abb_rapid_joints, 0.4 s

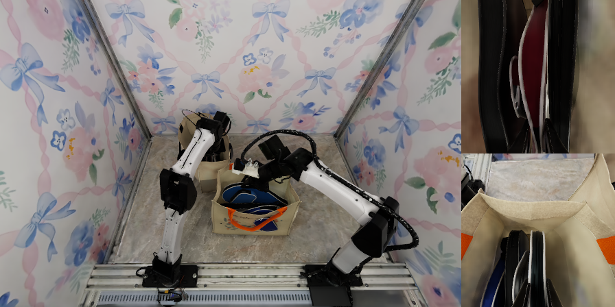R joints 41 96 93 -54 -29 -37, 263 28 251, 4 68 -74, 100 -6 -1, 16. L joints -22 129 133 -80 -15 -33, 467 165 181, 32 14 -94, 23 -97 -7, 15. Camera -112 80 900, 63 0 -78, 0 -100 0
T_ROB_R: MoveAbsJ [41.0,95.9,93.0,-53.7,-28.6,-36.8], vmax, fine, tool0;
T_ROB_R: g_MoveTo 15.6;
T_ROB_L: MoveAbsJ [-21.8,128.6,133.4,-79.5,-14.7,-32.7], vmax, fine, tool0;
T_ROB_L: g_MoveTo 15.4;

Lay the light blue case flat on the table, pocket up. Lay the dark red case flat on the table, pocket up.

T_ROB_R: g_MoveTo 0.0;
T_ROB_L: MoveAbsJ [-22.1,128.0,134.7,-81.9,-14.9,-33.1], vmax, fine, tool0;
T_ROB_L: g_MoveTo 0.0;
